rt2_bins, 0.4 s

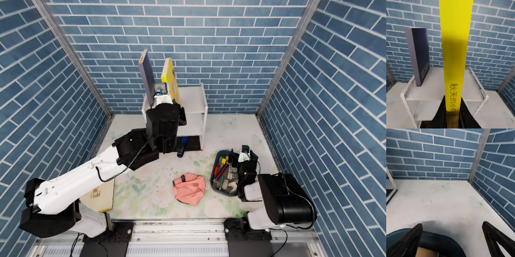R 349 -336 115, 96 -20 -19, -18 -98 13, 93. L 338 12 472, 100 1 -9, 2 -99 12, 15. Camera -56 -58 802, 64 -1 -77, -1 -100 1

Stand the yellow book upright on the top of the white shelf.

0 128 128 128 128 128 128 0 173 139 125 151 129 131 255
